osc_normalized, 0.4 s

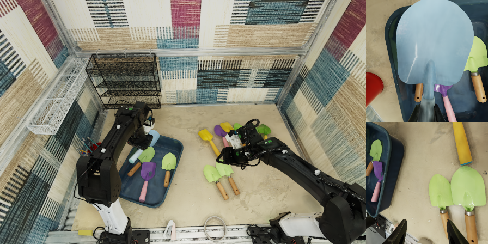R 267 -115 146, 23 50 -84, 9 -87 -49, 53. L 343 248 152, 9 4 -100, -41 -91 -7, 18. Camera -116 64 876, 64 -1 -77, -3 -100 -1

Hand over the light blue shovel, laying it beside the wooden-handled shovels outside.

[0.077, 0.065, 0.064, 0.329, 0.013, -0.020, -0.24, 0.068, -0.250, 0.032, -0.423, 0.069, 0.060, 1.00]
